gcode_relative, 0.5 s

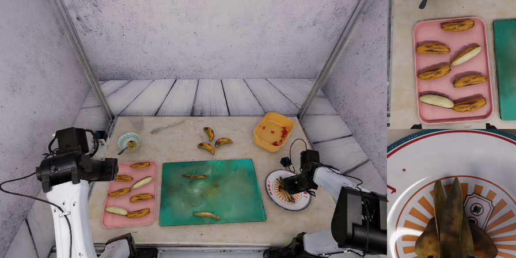R 265 -346 46, 24 7 -97, 26 -96 0, 21. L 206 348 305, 50 0 -87, 1 -100 0, 45. Camera -133 63 888, 66 1 -75, 0 -100 -1

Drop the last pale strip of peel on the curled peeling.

T1 G91 G1 X-31.3 Y89.6 Z35.5 A-0.1 B-0.1 C20.2 S21.4
T2 G91 G1 X0.0 Y0.0 Z0.0 A0.0 B0.0 C0.0 S45.0
